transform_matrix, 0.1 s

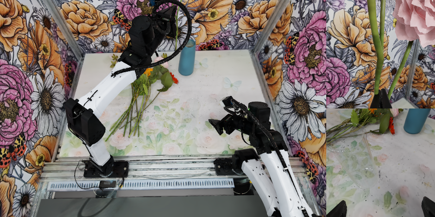R 190 -208 181, 64 53 -55, 63 -78 -1, 94. L 453 -15 497, 82 -53 20, -56 -83 8, 3. Camera -160 22 888, 48 1 -88, -1 -100 -2
right matrix: 0.437 0.628 0.644 0.190 0.337 -0.778 0.530 -0.208 0.834 -0.014 -0.552 0.181; gripper: 0.094
left matrix: -0.123 -0.557 0.822 0.453 0.182 -0.826 -0.533 -0.015 0.976 0.084 0.203 0.497; gripper: 0.003

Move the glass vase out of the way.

right matrix: 0.322 0.768 0.553 0.183 0.383 -0.640 0.666 -0.183 0.866 -0.003 -0.500 0.181; gripper: 0.095
left matrix: -0.248 -0.602 0.759 0.472 0.267 -0.796 -0.544 -0.034 0.931 0.067 0.358 0.512; gripper: 0.000
